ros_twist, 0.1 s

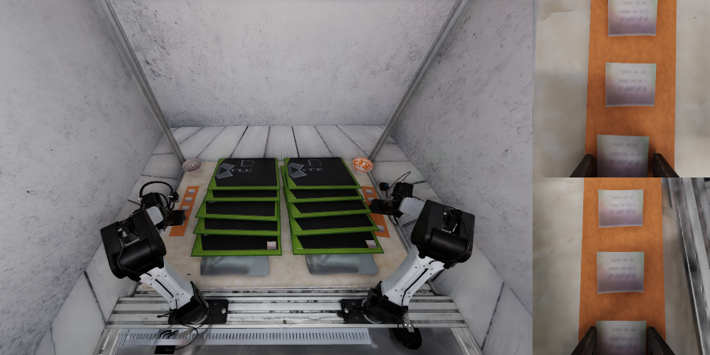R 420 -487 16, 50 -7 -86, -13 -99 0, 41. L 365 487 16, 46 2 -89, 4 -100 0, 42. Camera -59 61 801, 66 0 -75, 0 -100 -1

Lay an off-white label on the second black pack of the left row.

right_twist: {linear: {x: 0.061, y: -0.023, z: 0.122}, angular: {x: -0.12, y: -0.32, z: 0.00}}
right_gripper: {position: 0.031}
left_twist: {linear: {x: -0.027, y: -0.076, z: 0.207}, angular: {x: -0.04, y: 0.08, z: -0.01}}
left_gripper: {position: 0.031}
